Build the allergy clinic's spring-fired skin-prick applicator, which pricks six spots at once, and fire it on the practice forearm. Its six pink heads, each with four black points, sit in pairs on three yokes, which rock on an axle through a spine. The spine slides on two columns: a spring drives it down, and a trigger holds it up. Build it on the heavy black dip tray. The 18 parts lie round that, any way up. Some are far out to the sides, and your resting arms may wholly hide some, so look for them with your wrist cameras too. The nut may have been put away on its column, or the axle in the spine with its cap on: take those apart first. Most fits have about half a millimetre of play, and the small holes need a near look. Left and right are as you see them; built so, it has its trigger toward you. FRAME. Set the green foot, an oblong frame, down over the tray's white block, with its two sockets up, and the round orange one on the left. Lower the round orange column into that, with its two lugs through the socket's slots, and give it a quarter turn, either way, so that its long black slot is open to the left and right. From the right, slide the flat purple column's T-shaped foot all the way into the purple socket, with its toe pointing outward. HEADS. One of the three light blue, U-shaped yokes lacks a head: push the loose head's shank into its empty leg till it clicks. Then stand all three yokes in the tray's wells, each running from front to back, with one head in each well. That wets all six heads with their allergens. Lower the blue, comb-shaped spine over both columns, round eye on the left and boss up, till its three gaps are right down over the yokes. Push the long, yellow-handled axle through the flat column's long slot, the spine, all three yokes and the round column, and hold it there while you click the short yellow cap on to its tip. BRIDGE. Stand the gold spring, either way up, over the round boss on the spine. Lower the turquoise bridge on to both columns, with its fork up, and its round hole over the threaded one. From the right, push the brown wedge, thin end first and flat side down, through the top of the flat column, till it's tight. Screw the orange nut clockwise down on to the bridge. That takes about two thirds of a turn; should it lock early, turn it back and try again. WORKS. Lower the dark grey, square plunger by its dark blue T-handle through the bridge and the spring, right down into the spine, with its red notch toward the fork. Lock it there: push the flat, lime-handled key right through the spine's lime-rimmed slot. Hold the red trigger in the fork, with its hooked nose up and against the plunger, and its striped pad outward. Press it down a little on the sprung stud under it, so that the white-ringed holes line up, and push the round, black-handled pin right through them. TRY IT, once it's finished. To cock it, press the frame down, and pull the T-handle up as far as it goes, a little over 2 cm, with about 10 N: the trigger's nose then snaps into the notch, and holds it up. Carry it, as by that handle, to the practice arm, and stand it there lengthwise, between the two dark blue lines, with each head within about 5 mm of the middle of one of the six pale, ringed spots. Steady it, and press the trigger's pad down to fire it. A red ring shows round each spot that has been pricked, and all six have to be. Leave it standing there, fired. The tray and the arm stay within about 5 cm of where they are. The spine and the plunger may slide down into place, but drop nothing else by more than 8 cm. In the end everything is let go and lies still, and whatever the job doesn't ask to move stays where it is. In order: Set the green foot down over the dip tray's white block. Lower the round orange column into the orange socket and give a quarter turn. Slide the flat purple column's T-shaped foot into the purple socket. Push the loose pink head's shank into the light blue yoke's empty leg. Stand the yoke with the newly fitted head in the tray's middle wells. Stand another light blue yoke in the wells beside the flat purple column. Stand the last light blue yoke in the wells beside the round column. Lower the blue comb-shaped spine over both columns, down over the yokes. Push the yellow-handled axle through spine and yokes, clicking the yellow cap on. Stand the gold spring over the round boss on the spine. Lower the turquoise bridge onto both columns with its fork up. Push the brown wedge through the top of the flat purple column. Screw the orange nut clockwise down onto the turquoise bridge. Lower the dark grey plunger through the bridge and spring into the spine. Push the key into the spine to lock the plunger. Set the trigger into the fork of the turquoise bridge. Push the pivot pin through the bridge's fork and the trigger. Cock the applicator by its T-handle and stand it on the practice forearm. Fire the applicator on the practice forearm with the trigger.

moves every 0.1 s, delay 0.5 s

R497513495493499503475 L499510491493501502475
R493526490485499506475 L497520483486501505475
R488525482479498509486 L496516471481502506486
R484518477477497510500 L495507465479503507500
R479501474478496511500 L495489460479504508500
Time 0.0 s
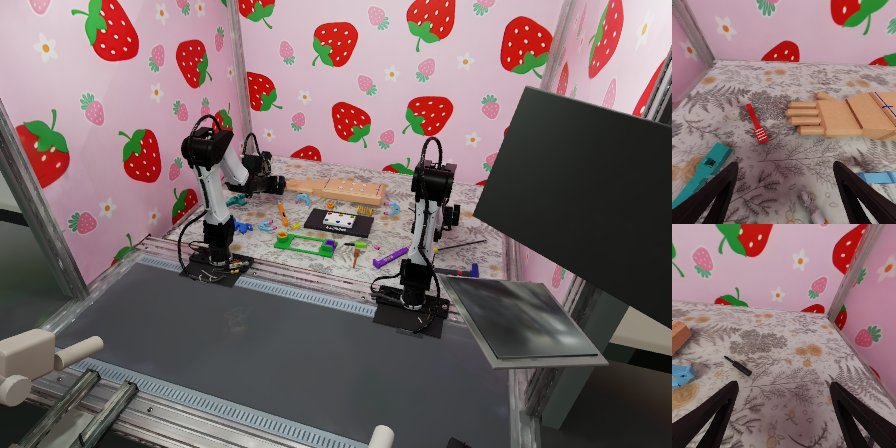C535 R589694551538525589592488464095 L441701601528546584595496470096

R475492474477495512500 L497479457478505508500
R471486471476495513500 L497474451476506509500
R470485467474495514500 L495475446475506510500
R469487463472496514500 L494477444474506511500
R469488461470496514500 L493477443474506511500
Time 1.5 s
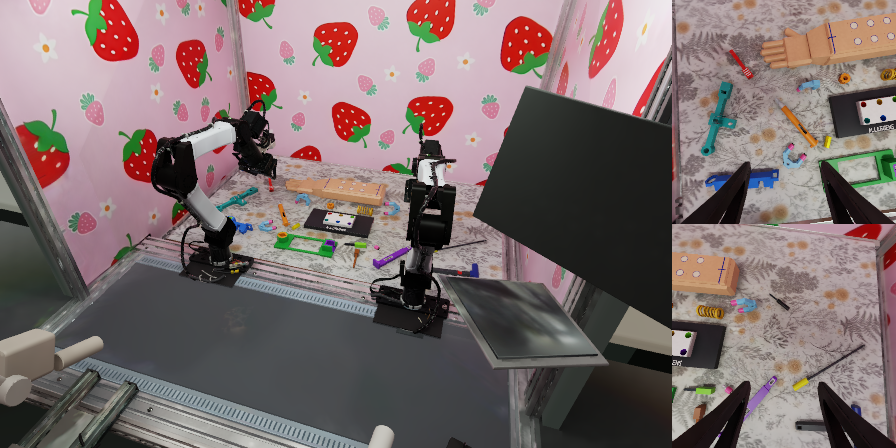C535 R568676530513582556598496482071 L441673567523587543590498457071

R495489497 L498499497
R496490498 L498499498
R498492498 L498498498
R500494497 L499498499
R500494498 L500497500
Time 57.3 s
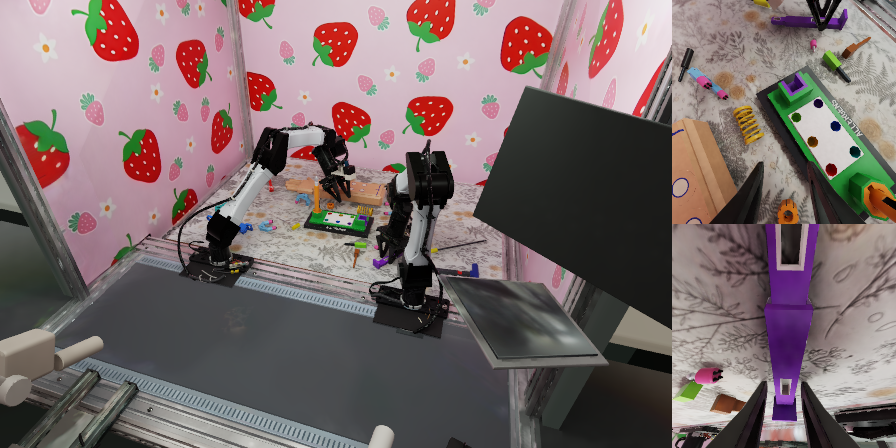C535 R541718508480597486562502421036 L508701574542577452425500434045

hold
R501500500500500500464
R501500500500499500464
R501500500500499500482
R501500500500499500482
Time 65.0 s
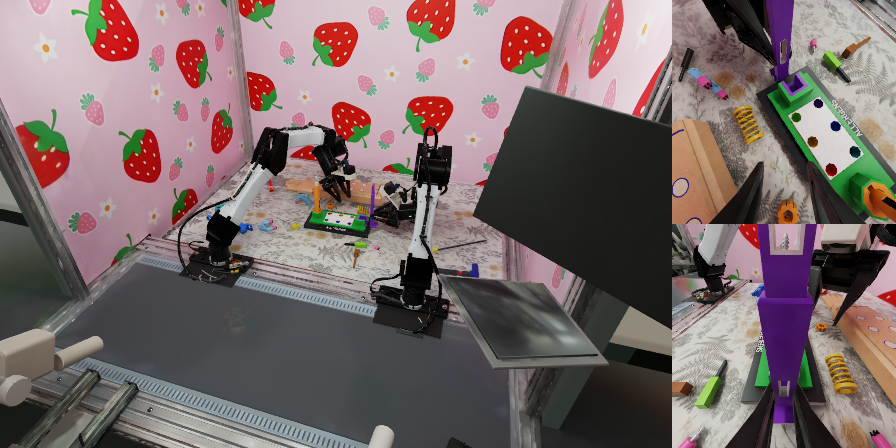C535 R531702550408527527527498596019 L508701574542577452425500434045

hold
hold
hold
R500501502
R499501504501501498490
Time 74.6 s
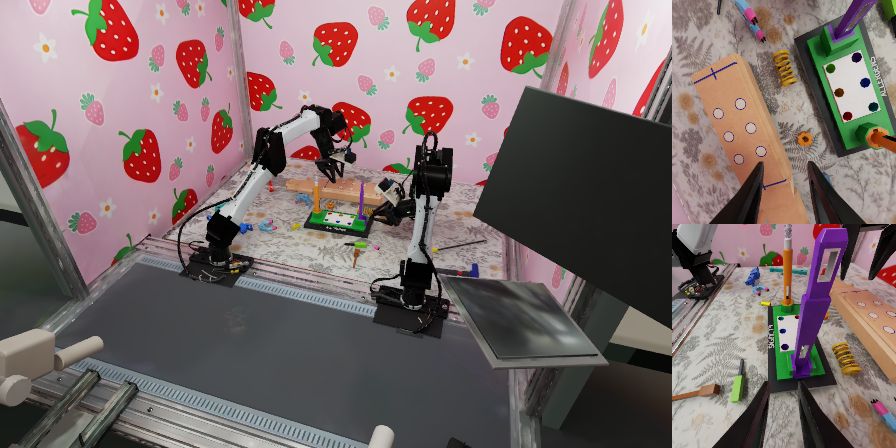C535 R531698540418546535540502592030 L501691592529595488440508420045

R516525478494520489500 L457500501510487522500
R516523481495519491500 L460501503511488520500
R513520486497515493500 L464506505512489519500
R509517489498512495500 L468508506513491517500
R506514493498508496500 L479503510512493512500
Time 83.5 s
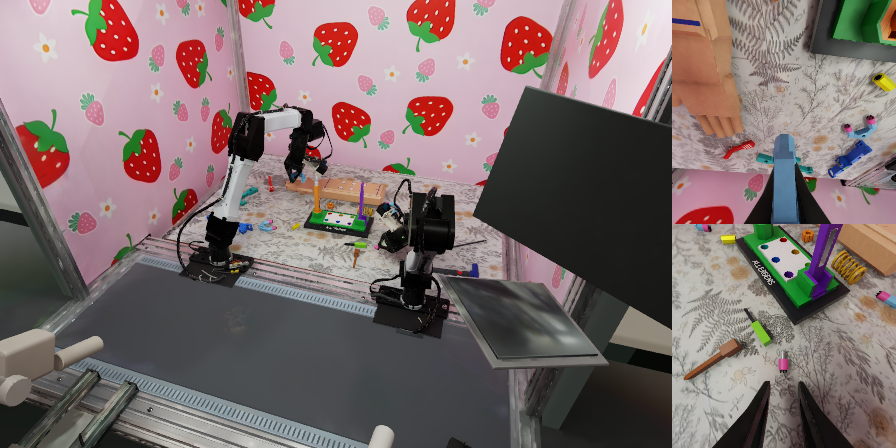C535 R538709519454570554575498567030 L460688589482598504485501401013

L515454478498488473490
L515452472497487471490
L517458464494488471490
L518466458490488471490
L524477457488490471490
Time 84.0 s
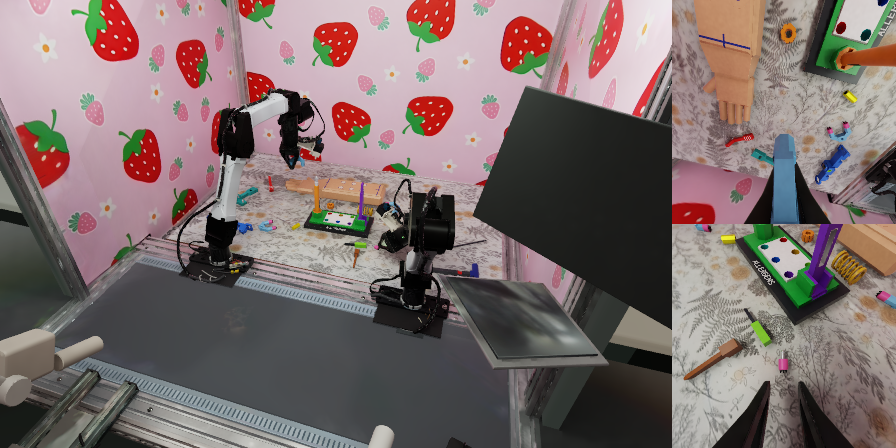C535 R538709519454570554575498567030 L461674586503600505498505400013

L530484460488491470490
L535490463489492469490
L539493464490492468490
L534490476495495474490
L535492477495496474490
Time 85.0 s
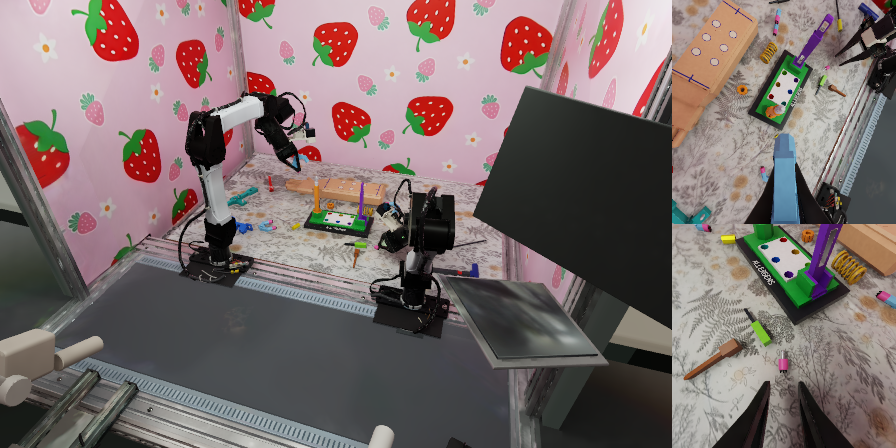C535 R538709519454570554575498567030 L470665561552585489520476405013

L532504470493502477490
L531503471494502477490
L530502471494503477490
L529503471494503478490
L528503472494504479490
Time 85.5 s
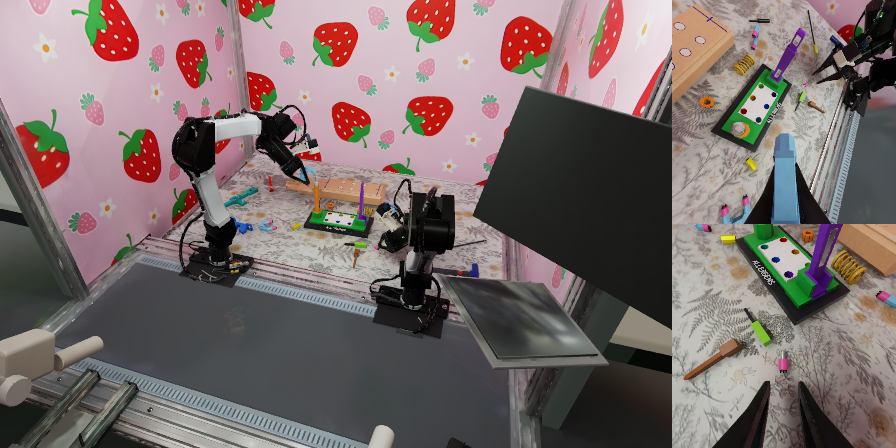C535 R538709519454570554575498567030 L478673549566573481517460410013

L526501475495504480490
L523501476496505482490
L521501478497505483490
L519502480497505485490
L516499486498504487490
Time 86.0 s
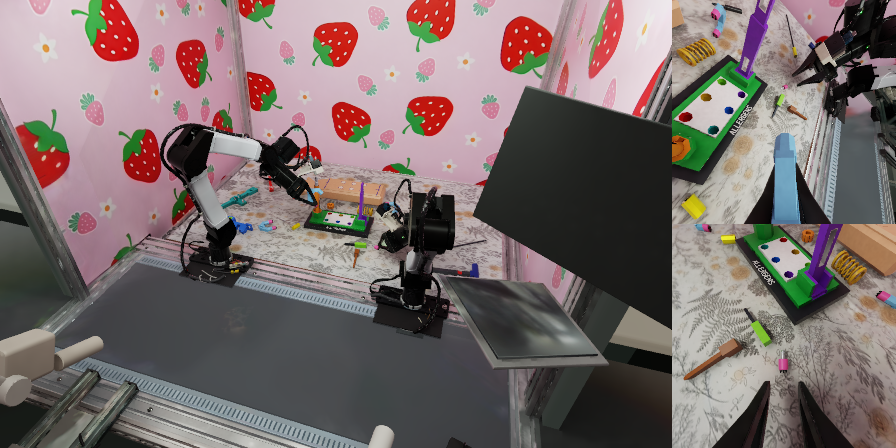C535 R538709519454570554575498567030 L485686534575558469510444418013

L512496489499504489490
L509494490500504490490
L506497489499504492490
L504499488499504494490
L504498489499504494490
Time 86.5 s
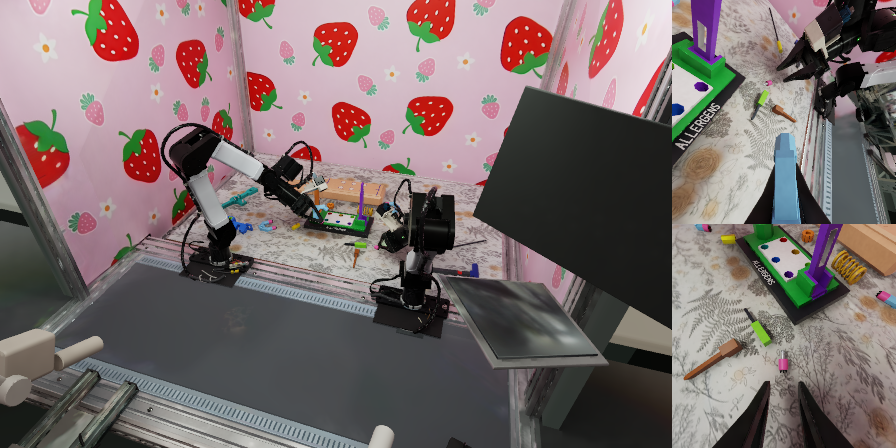C535 R538709519454570554575498567030 L489694525578549462503436423013

L504497489499504494490
L503497490499504494490
L503498490499504494490
L503496490500504494490
L503494492500504494490
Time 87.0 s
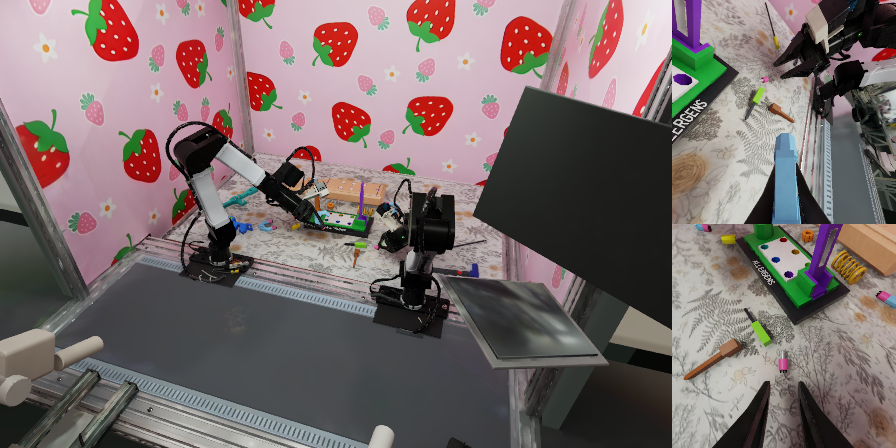C535 R538709519454570554575498567030 L490697523579547460501434424013

L503492493501503493490
L503491494501503493490
L503492495501503494490
L504491495501503494490
L504490495501503494490
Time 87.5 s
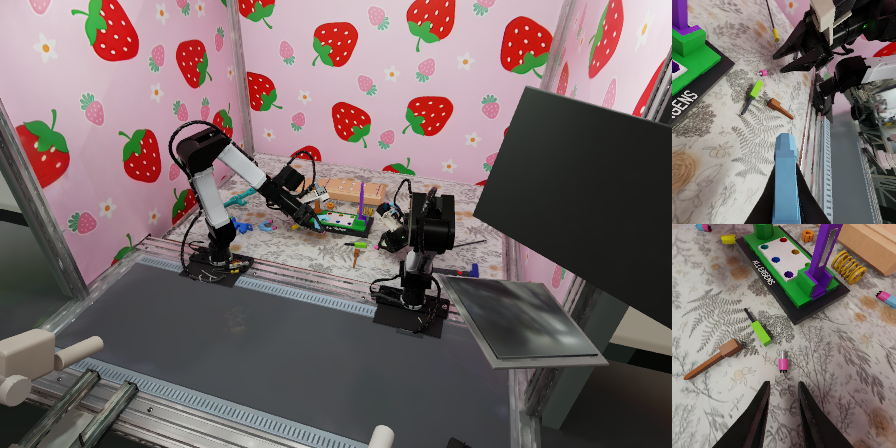C535 R538709519454570554575498567030 L490699521578547458501433426013

L504491496501503494490
L502493497501502495490
L501495499501501496490
L501496499
L501497500
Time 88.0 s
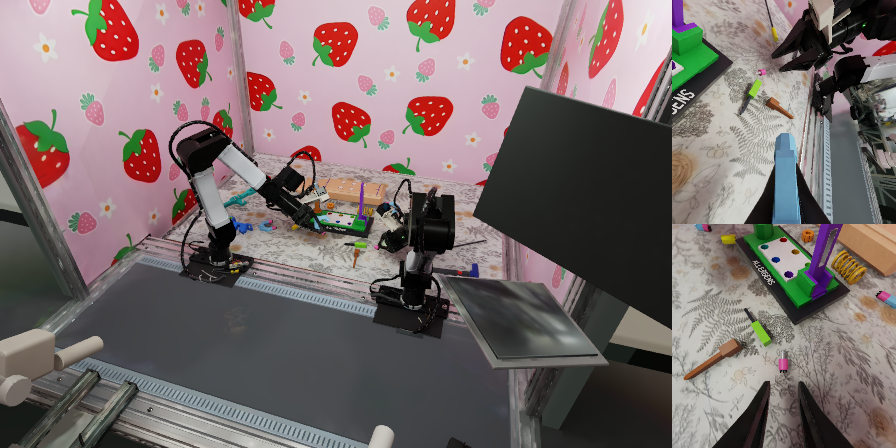C535 R538709519454570554575498567030 L490699520578546458499433426012

L501497500
hold
hold
hold
hold
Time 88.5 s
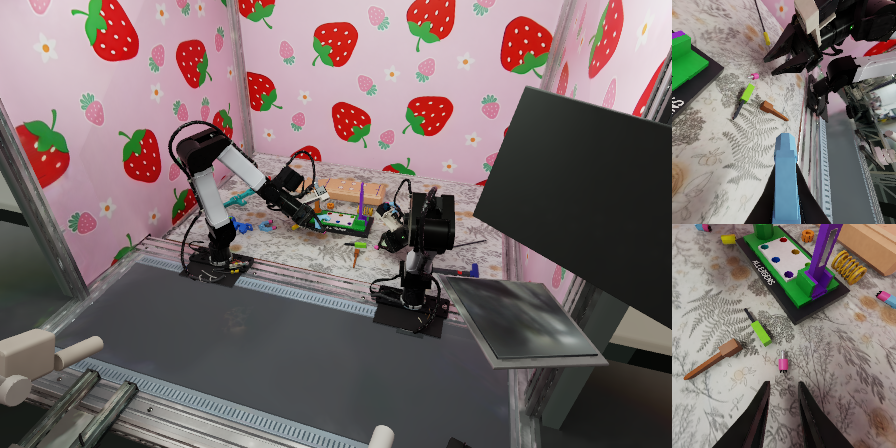C535 R538709519454570554575498567030 L490698519579543456495433426012

hold
R500499501
hold
R500500501
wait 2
R500499504502500500500
R501497506
R499498512505502500500
R498499518507502500500
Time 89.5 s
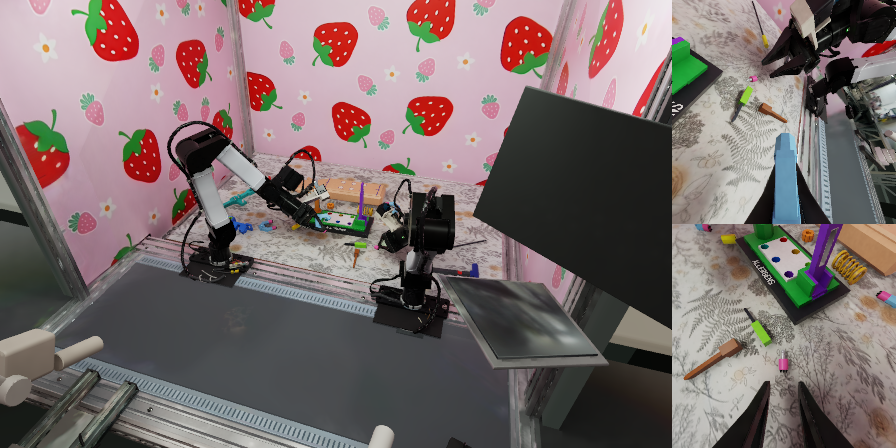C535 R538710519454570554574498567030 L491697519579542456494434425012

R495505518506502500500
R496510514503503499500
R497510511502503499500
R501506511502504499500
R503505509502504499500
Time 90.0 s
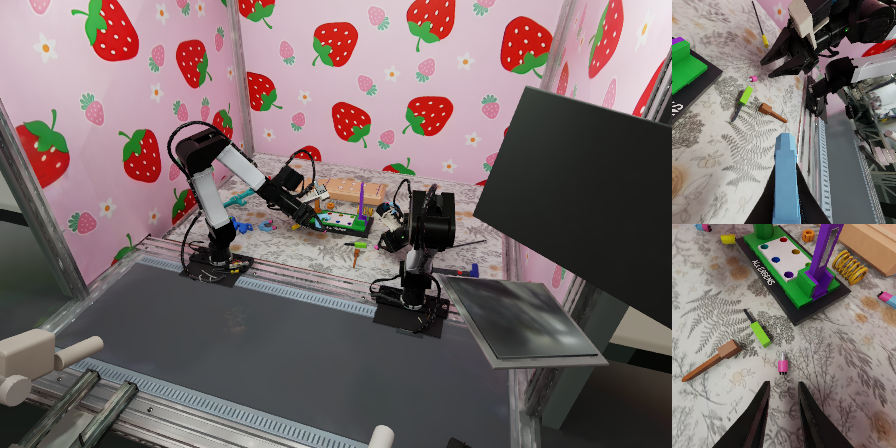C535 R537710520453569554574498567030 L491697519579542456494434425012

R502505506501503498500
R501507503500502498500
R501509501499502498500
R502510500498502498500
R502508500499502498500
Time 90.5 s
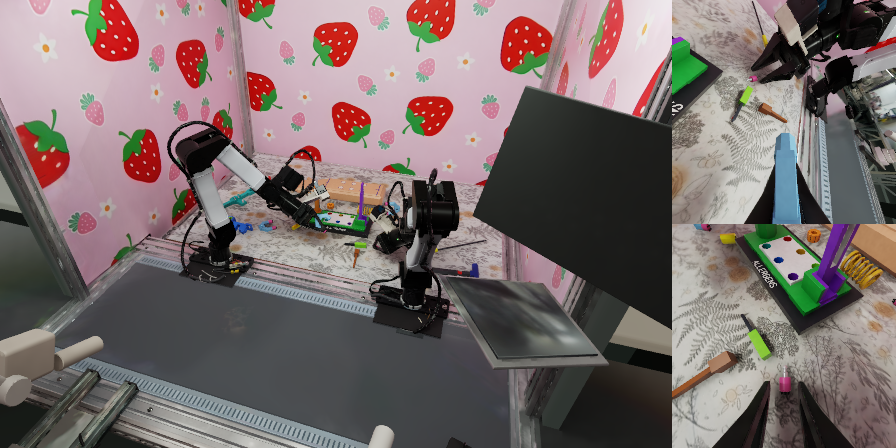C535 R534714523451568554573498568030 L491697519579542456495434425012

R503504502
R504502503500503499500
R504502503500503499500
R504502502500503499500
R504501503501503499500
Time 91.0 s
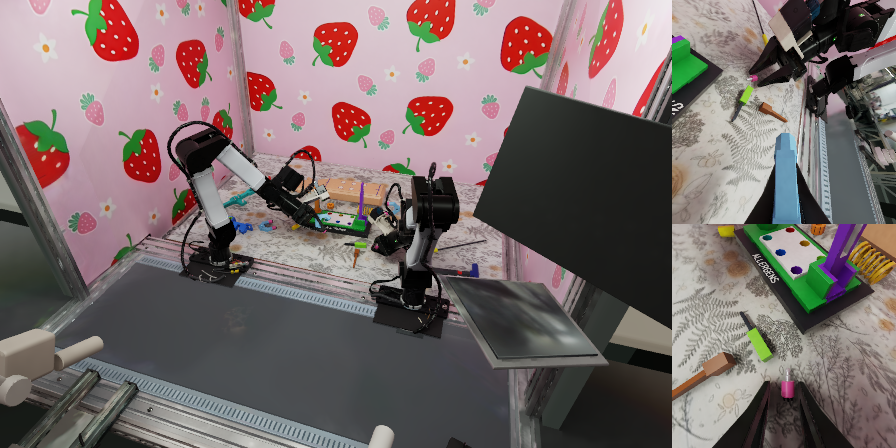C535 R533716522451570552573499569030 L491697519579543457495434425012

R504501502
R503501501
R502501501
hold
hold
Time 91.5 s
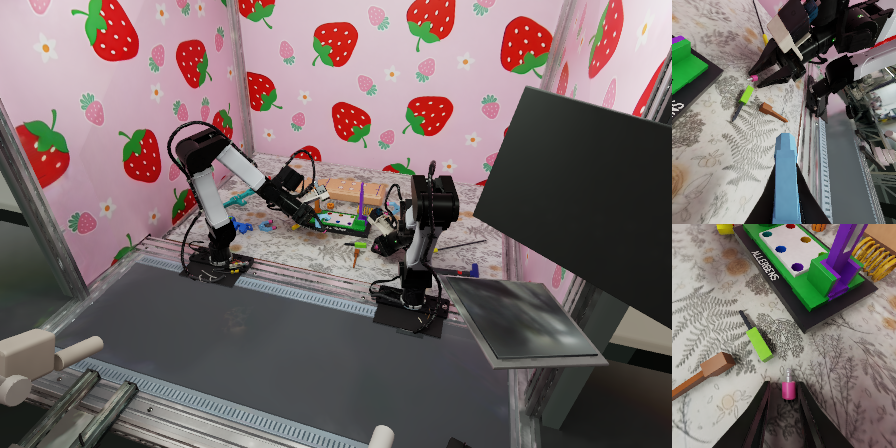C535 R533717523452570553573499568030 L491697519579543457495434425012

hold
R500500499499500500469
R500500499499500500469
R500500499499500500488
R500500499499500500489
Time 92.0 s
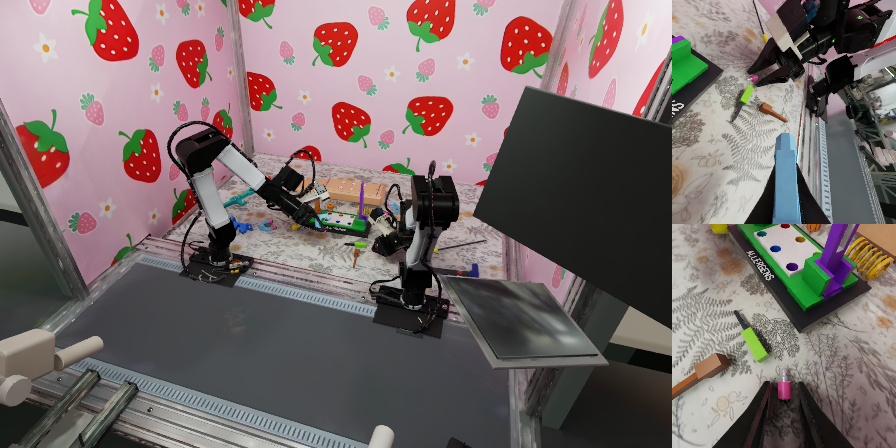C535 R534717523453570554574498567030 L491697519579543457495434425012

R500500499499500500489
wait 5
R500501494496500500490
R501501489493500500490
R500490493495500501490
R498479498499499501490
R491466508507498504490
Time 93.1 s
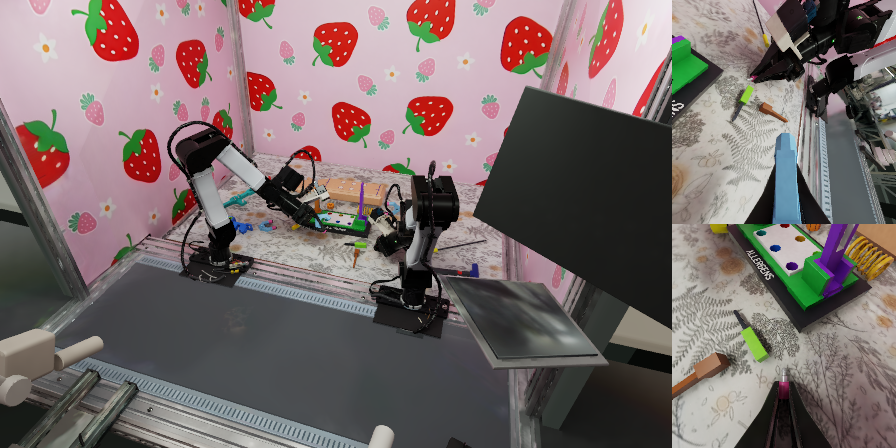C535 R534717523453570554574499567011 L491697519579543457495434425012

R485459515513496507490
R476463512514493511490
R467467508514489514490
R460467506516486517490
R457466505517484518490
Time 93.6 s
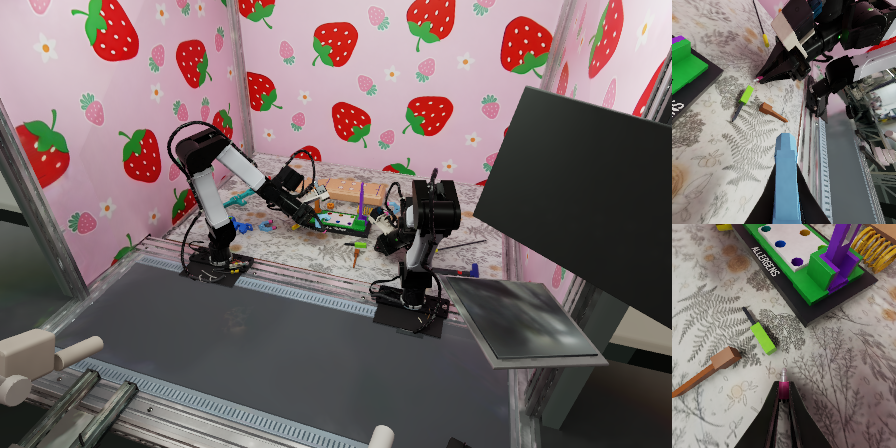C535 R534714521453572550574502567011 L491697519579543457495434425012

R458468501516484518490
R458469500516483518490
R461472499514483517490
R464475498513484516490
R474477499511488512490
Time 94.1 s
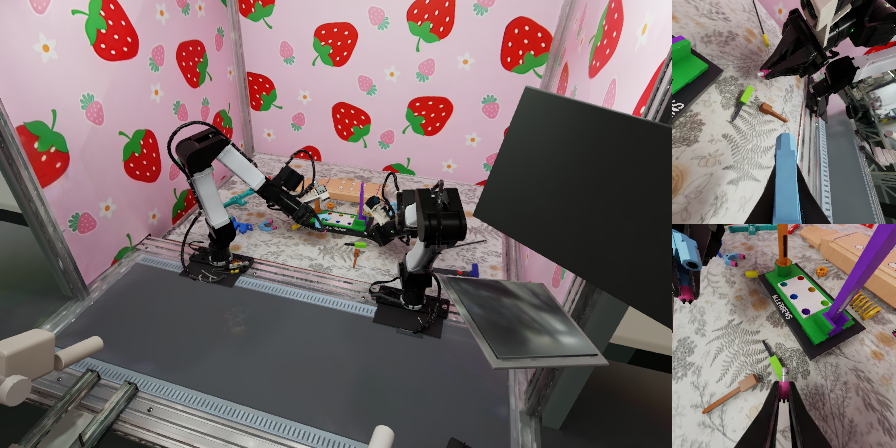C535 R524703523439558554567501574011 L491697519579543457495434425012

R477480499510490510490
R479483499508491509490
R483488499506492507490
R485488501505494506490
R486487503505496505490
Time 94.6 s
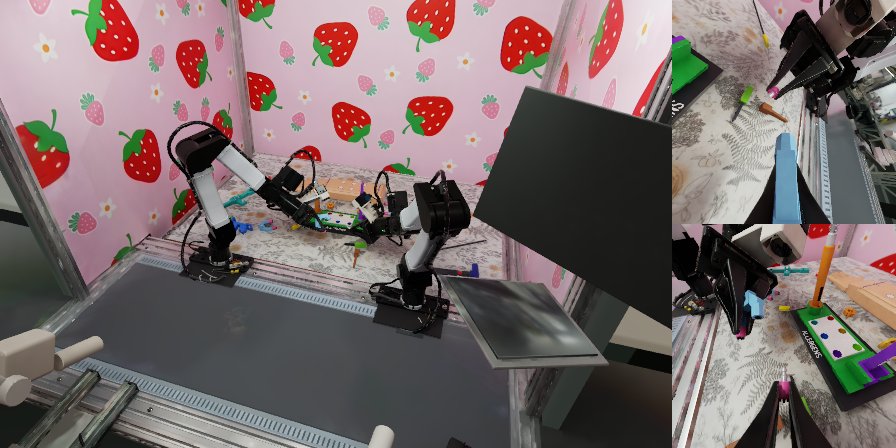C535 R511697522422542547553504585011 L491697519579543457495434425012

R485487503505496504490
R489487505506497503490
R490484508507498503490
R490484509507498503490
R488484508507498503490
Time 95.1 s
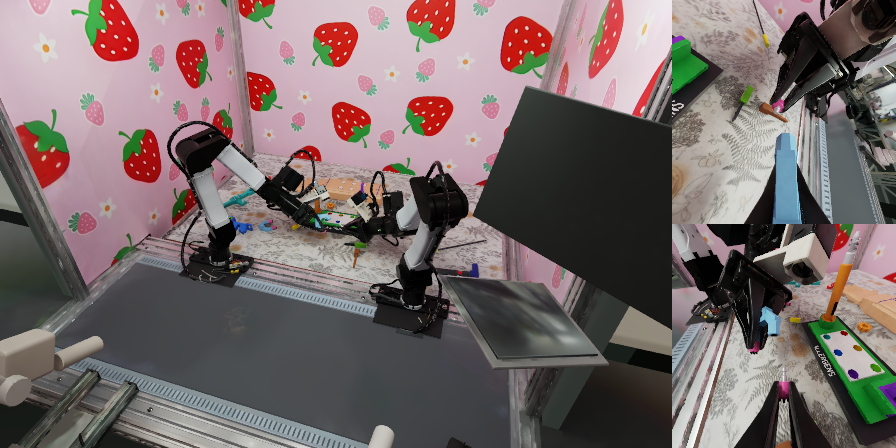C535 R506696521417537542547506588011 L491697519579543457495434425012

R490485508507498502490
R493486508507499502490
R495487508507500502490
R496489507506500502490
R496490506506500502490
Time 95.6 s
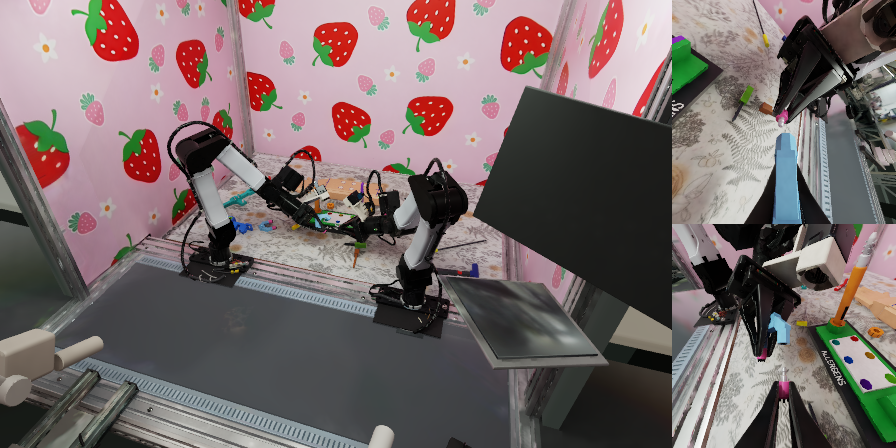C535 R503695521415536539544507590011 L491697519579543457495434425012

R496490506506500502490
R497490506505500502490
R498492505504500501490
R499495503
hold
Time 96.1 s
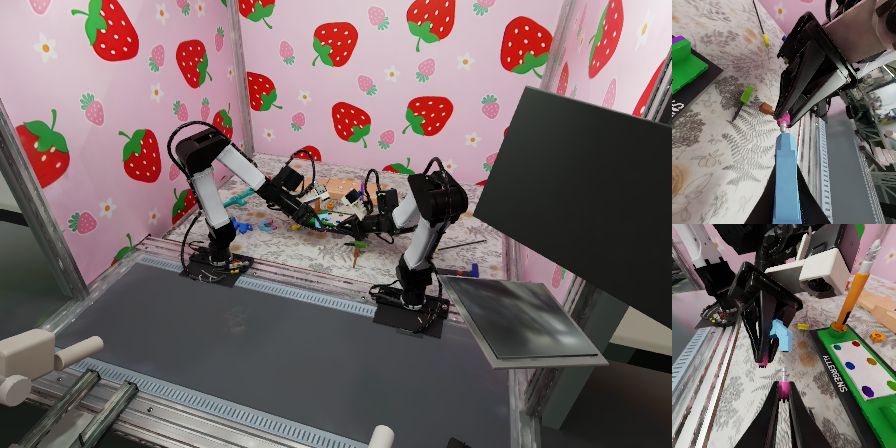C535 R502694522415535539544506590011 L491697519579543457495434425012

hold
hold
R500502499
R500502499
R500502499
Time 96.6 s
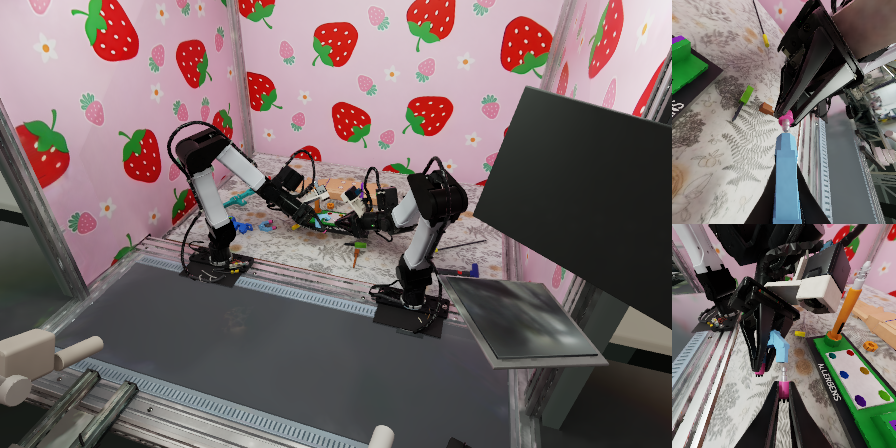C535 R501692523414532540544502590011 L491697519579543457495434425012

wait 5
R499500500500500501490
R498499500501501501490
R497500500
R497500499500501502490
R499502499
R500502499
hold
hold
hold
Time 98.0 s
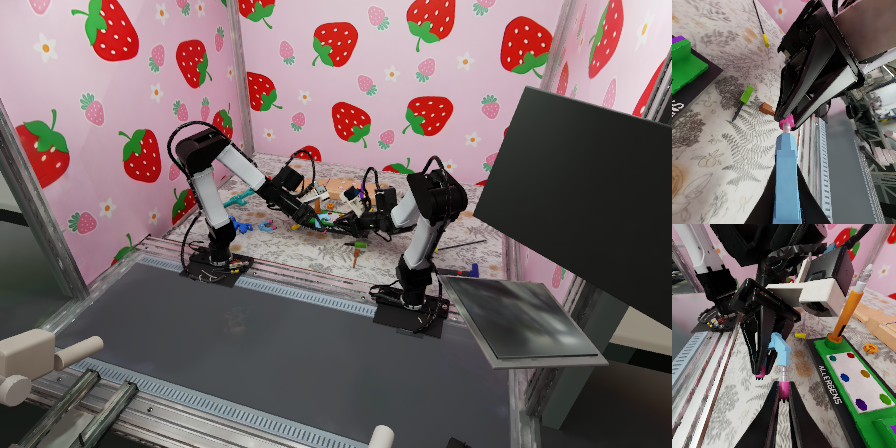C535 R500692523414531541543501590011 L491697519579543457495434425012

hold
hold
hold
hold
hold
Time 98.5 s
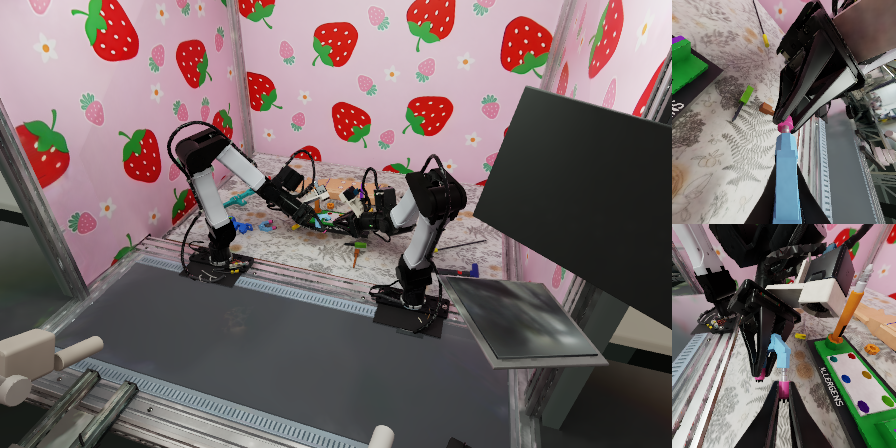C535 R499692524414531541544502590011 L491697519579543457495434425012

hold
hold
hold
R500501499
R500501499499501499490
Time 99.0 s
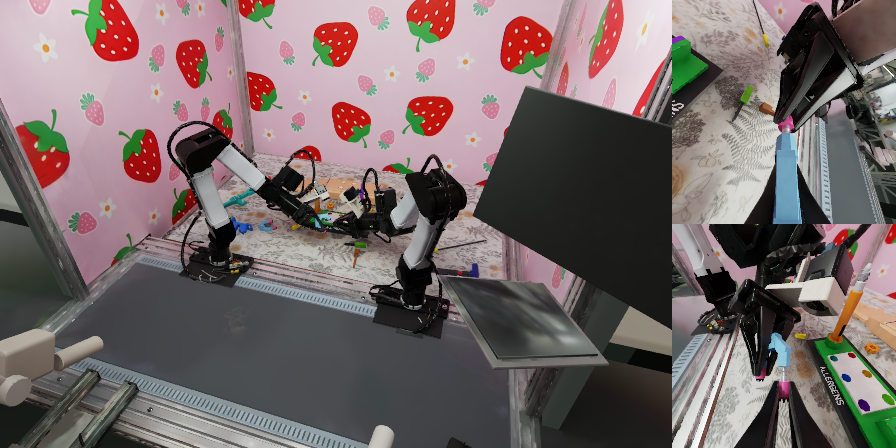C535 R499692523414531541544503590011 L491697519579543457495434425012

hold
hold
hold
hold
hold
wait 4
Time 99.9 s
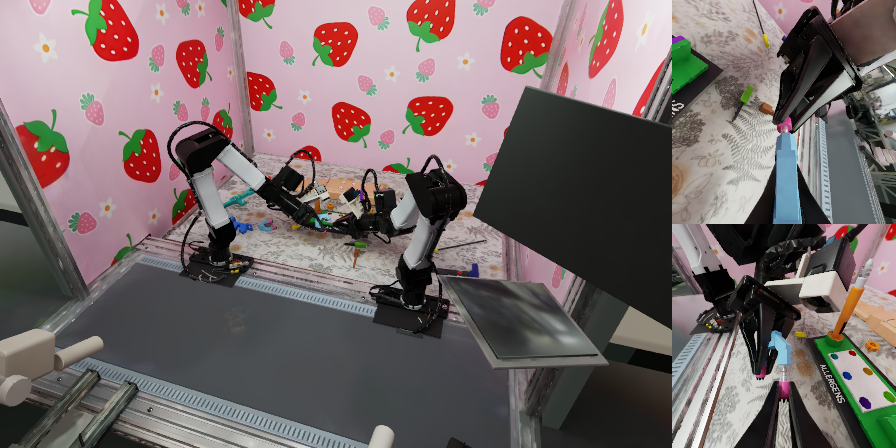C535 R499693523415532542545503589011 L491697519579543457495434425012

hold
R500498501
R501498502501500501490
R501498501
R500498501
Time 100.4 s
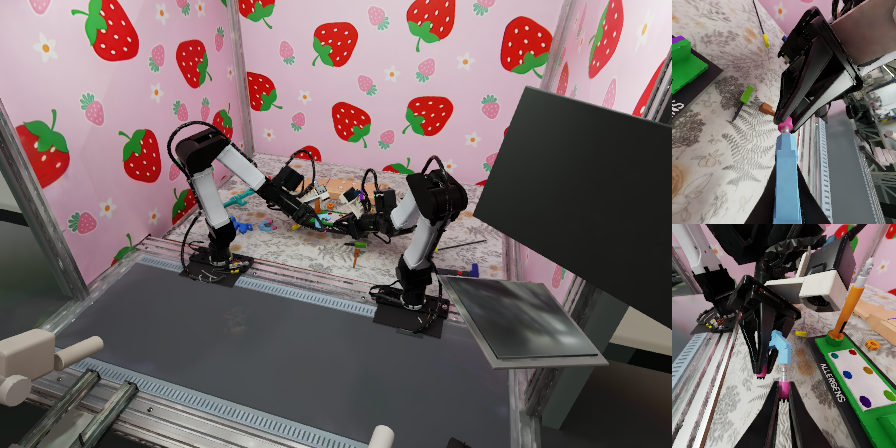C535 R500693523415532542545504589011 L491697519579543457495434425012

R499498501
R499498501
R499498501
R499498501
R498498501
R498498501
R498498501
R499499502
R499500502
R499500502
R497499502
R496498503
R496498503
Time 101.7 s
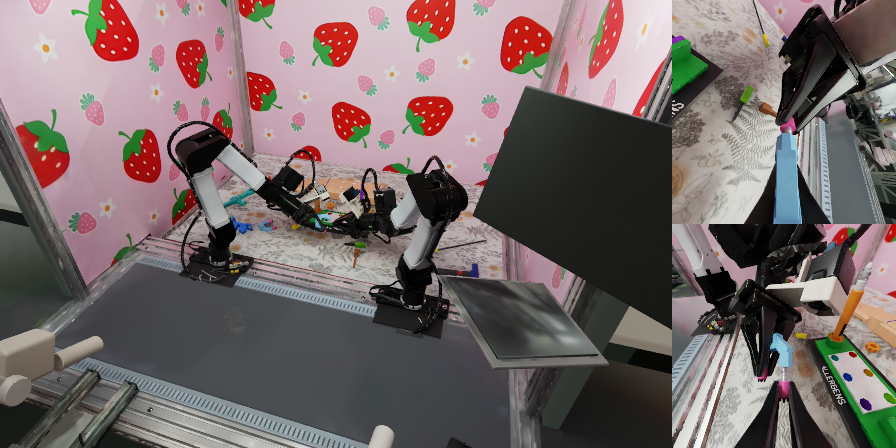C535 R499692523415531542545503589011 L491697519579543457495434425012

R498497503
R498497502
R498497502
R498497502
R499498501
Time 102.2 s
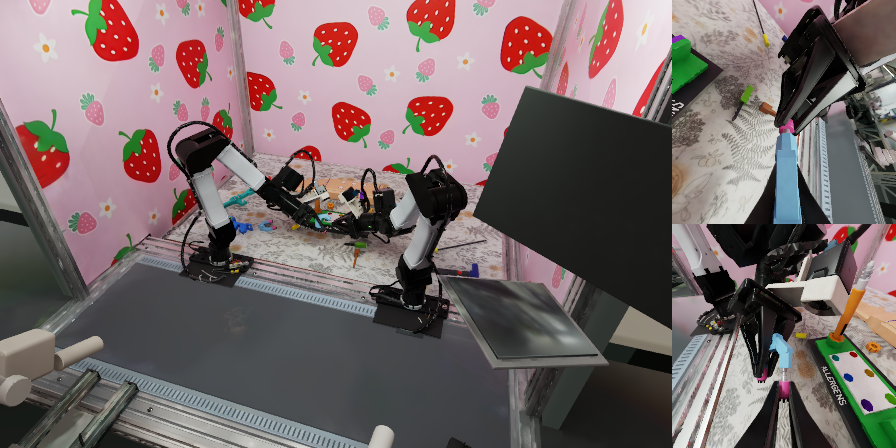C535 R499692523415531542545503589011 L490697519579543457495434425012

hold
hold
hold
R499499501
R498499502
R496498503
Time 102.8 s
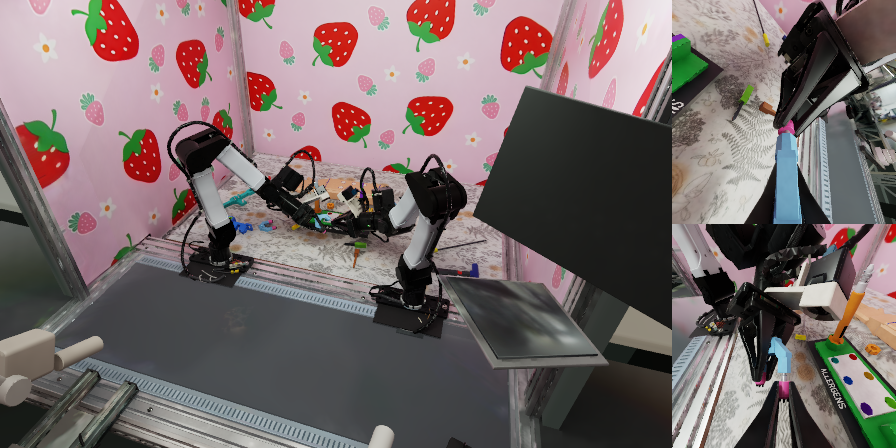C535 R498692524415531542545503589011 L490697519579543457495434425012

R495497503
R494493504502500501490 L500501499499500501490
R494489504504499502490 L500502498
R494486505506499503490 L501503497499501501490
R494482505507499504490 L501503496
R492478506509498504490 L501504495499502502490
R491473507511498505490 L501505493498502502490
R491473507511498505490 L501505493498502502490
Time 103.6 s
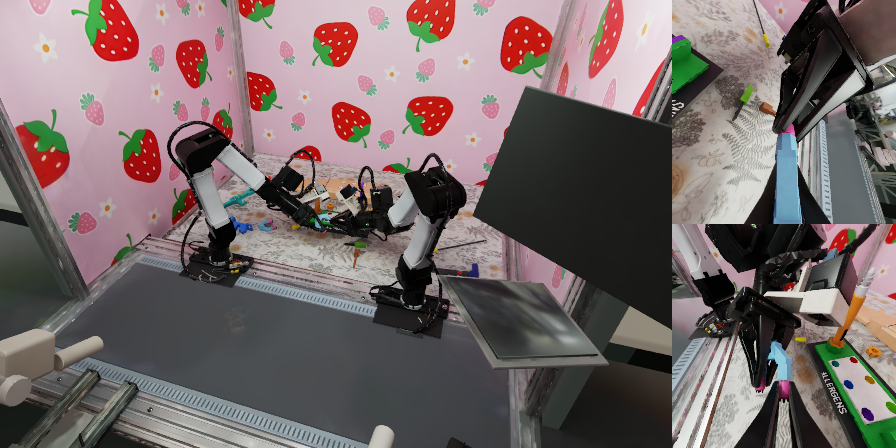C535 R497691524415531542545503589011 L490697519579543457495434425012

R491473507511498505490 L501505494498502502490
R492478506509498504490 L501504495
R494482505507498504490 L501503496499502501490
R495486504506498503490 L500502497
R496489503505499502490 L500502497500502500490
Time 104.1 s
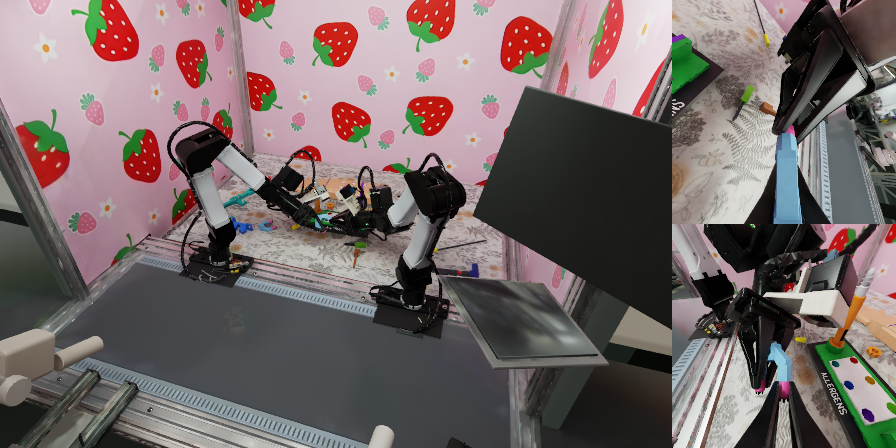C535 R497691525415531542545503589011 L490697519579543457496433426012

R497491502504499502490 L500501498
R498494501503499501490 L500501499
R499496501502499501490 L500500500500501500490
R500499500501499500490 L500499500
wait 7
R500501499500500500514
R501503499500500500512
R502503500500500500510
R502504499
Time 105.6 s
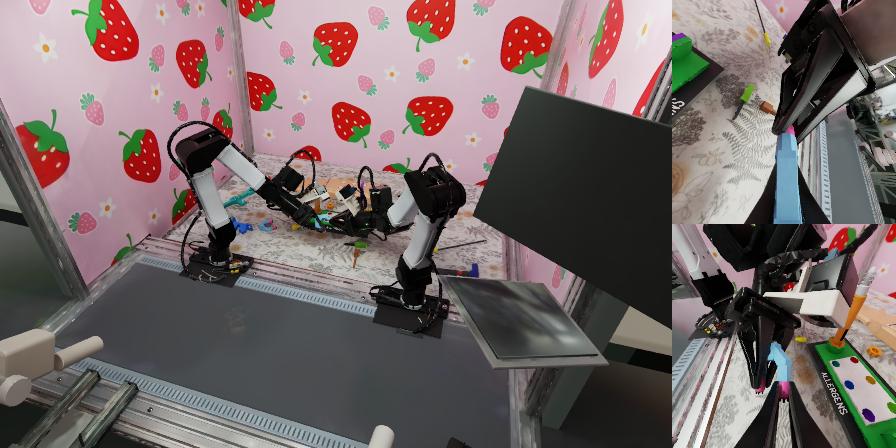C535 R496691525415531542545504589011 L490697519579544457496433426012

R501504498
R502503499
R502504499
R502504499
R502504499
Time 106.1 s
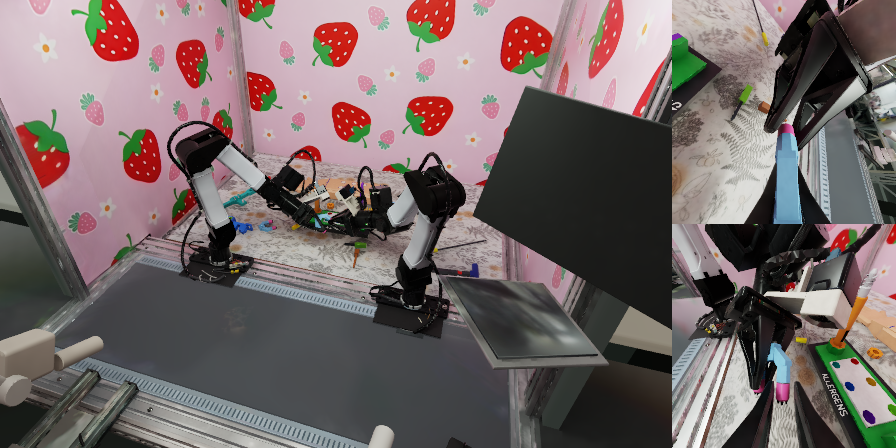C535 R496691524414531541544503590022 L490697519579543456495433426012

R502504498
R501504498
R501504498
R501504498
R501504498
R501503499
R501502499
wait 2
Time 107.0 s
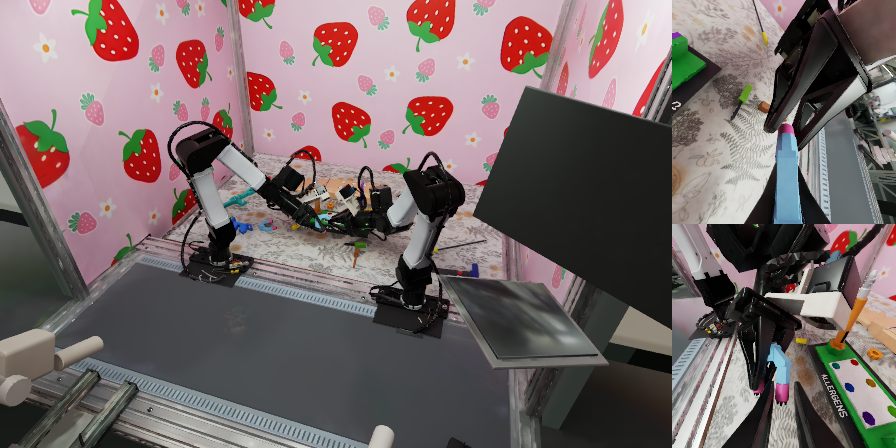C535 R496691524414530541544503590022 L490697519579543456495433426012

hold
hold
R502501496499499500500
R505503492499497500500 L500500500
R511501489496497501500
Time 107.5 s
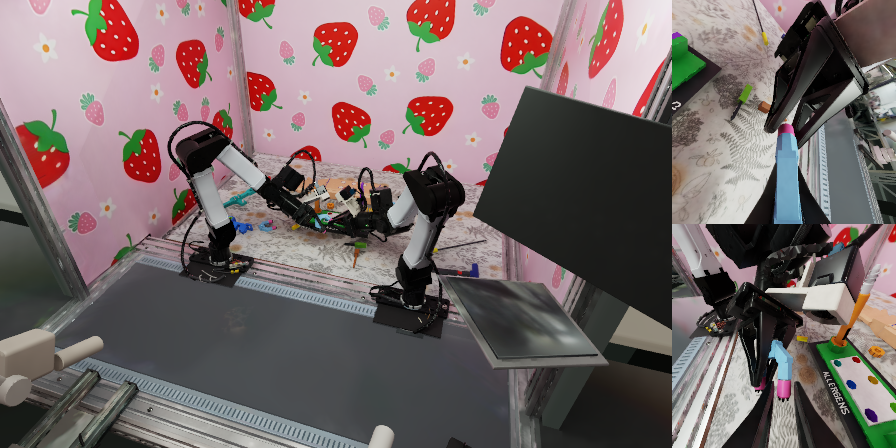C535 R496692524414531541544503590022 L490697519579543456495433426012

R515497486494497503500
R513485488491498508516
R508480489487498512516
R504473491483497515509
R502467493480496517500
R501458497479496519500 L501495500498499500490
R500450500479495520500 L502490500497498499490
R501448500479495519500 L505476500496498496490
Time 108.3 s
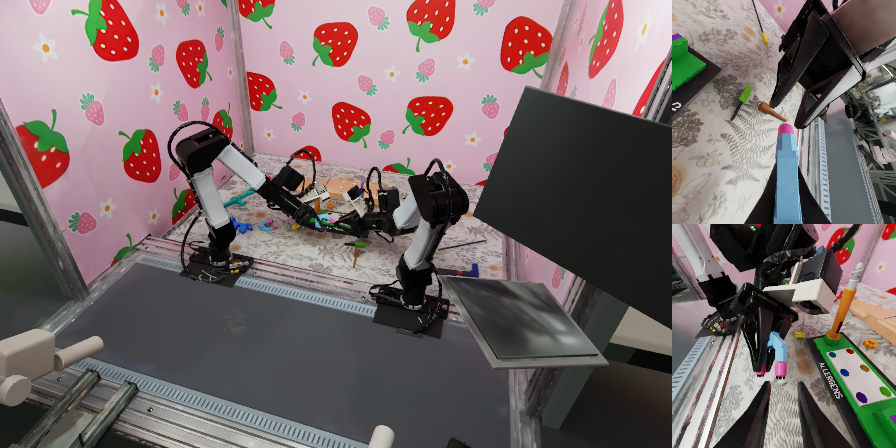C535 R502689522413528541545510589037 L490697519579543456495433426012

R502449499479494518500 L508461501497497492490
R502450499479493516500 L511446502498497487490
R502452499480493515500 L512439501498498485490
R502454499482493513500 L511438500498499485490
R502456499483493511500 L511439499497500485490
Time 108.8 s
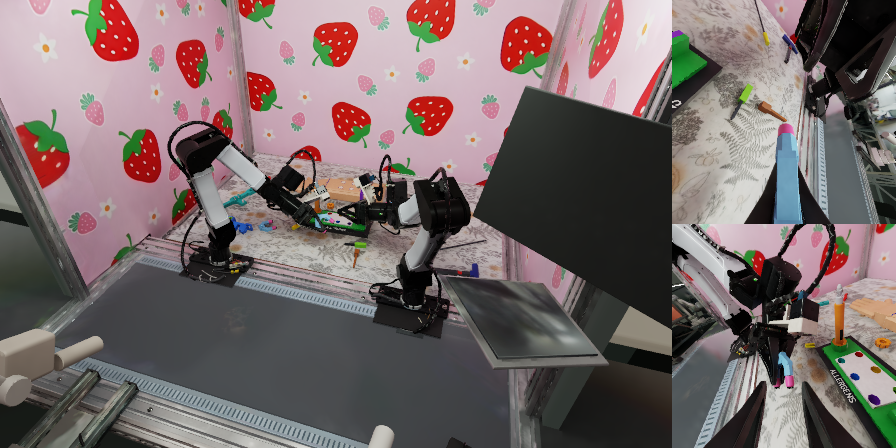C535 R505678523409519536541535584038 L491696519579543456497431427012

R502463499489494508500 L508448498498501487490
R502471499493495506500 L506458497498501490490
R501480499495497504500 L504467497499502492490
R501483499498498502500 L503472497499502493490
R500482501 L502476497500502493490
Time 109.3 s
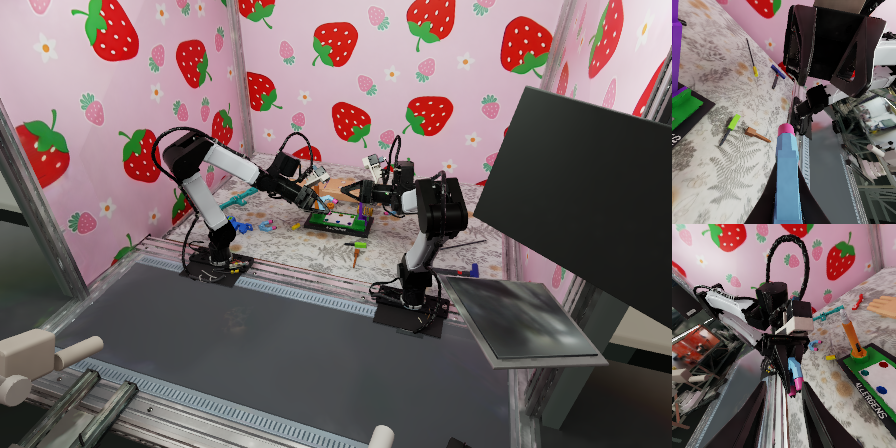C535 R506662525405508529528560575038 L495679521587530460491431428012

R500484501 L501478497501502494490
R500488500 L501478497502502494490
R500491499 L501477497502502494490
R500491499 L501478497502502494490
R500491499 L500480496502502494490
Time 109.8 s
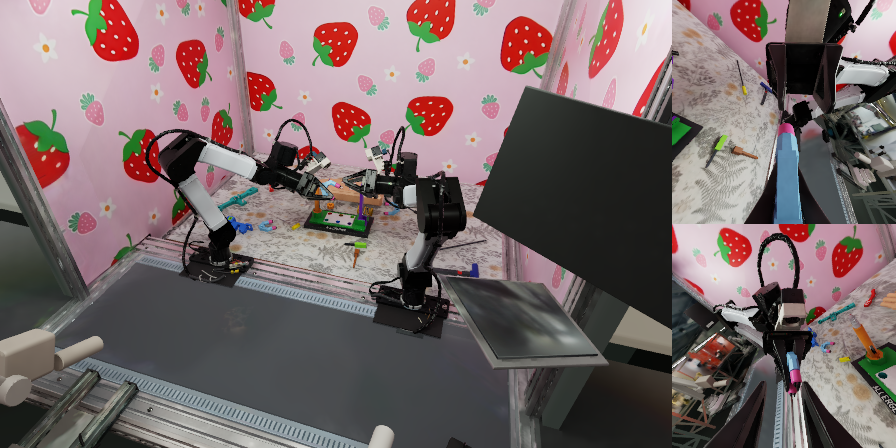C535 R507655526403505526522568570038 L497667522589521460485430430012

R500493499 L500483496502502495490
R500496499 L500485496502502495490
L500486497502502495490
L499487497502502496490
L499488497502502496490
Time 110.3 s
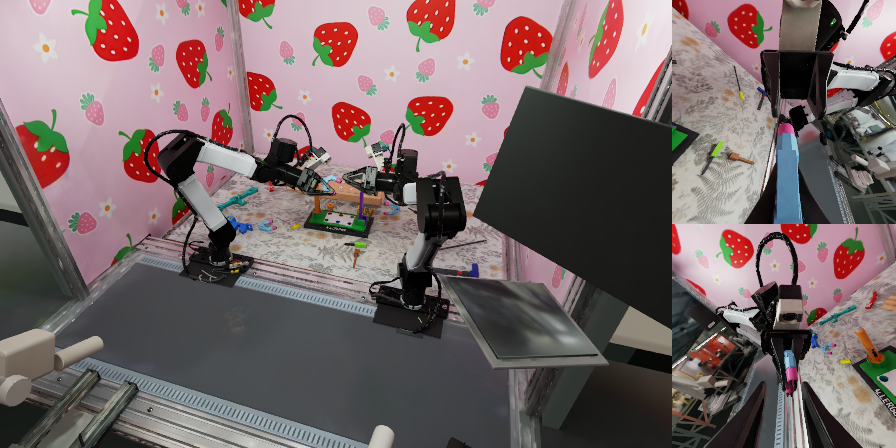C535 R507653526403504525521567571038 L498663522590519460484431430012

L499489497502502496490
L499490497502502497490
L500493498501501498490
L500496499
hold
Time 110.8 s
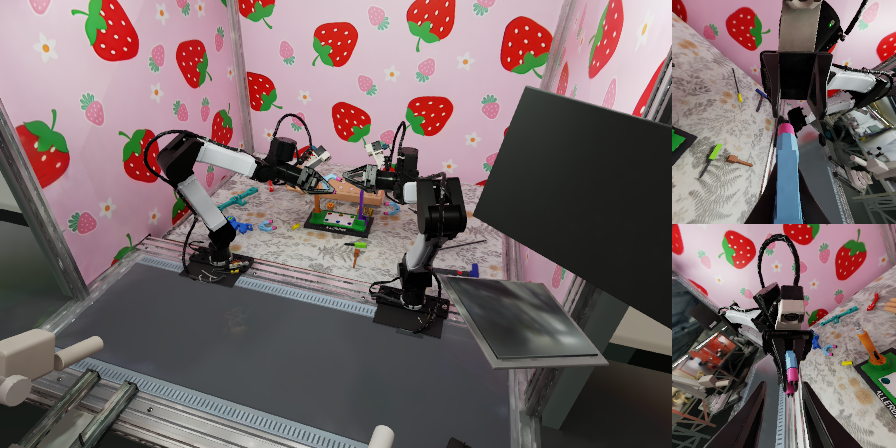C535 R507652526403504525521567571038 L498662522590517460482431430012

hold
hold
hold
hold
hold
